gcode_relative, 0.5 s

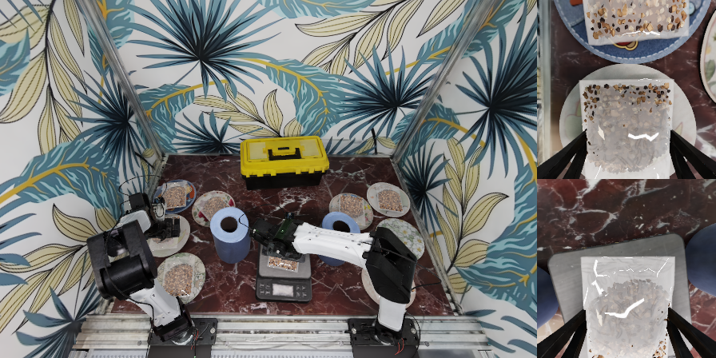R 235 -9 65, 32 -8 -94, -19 -98 2, 93. L 323 440 20, 32 3 -95, 11 -99 1, 93. Camera -97 54 880, 62 -1 -78, 0 -100 1

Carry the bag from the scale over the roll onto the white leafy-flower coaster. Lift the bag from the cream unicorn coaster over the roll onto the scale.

T1 G91 G1 X0.3 Y-0.3 Z2.8 A-0.1 B-0.1 C0.1 S45.1
T2 G91 G1 X-0.9 Y-0.7 Z2.3 A0.0 B0.0 C0.0 S45.1
